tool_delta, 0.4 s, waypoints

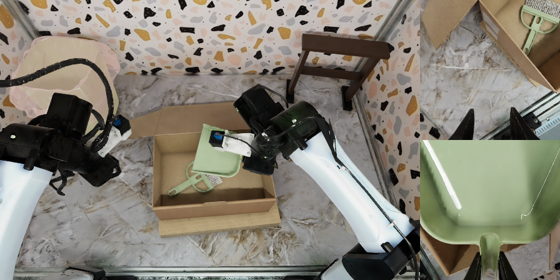R 100 613 289, -14 97 21, 23 -17 96, 18. L -241 602 260, 17 96 24, 80 1 -61, 36. Camera 850, 0 87 48, 100 0 0

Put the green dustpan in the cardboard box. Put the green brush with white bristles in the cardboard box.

R507487586518482495482 L470459473502508486501
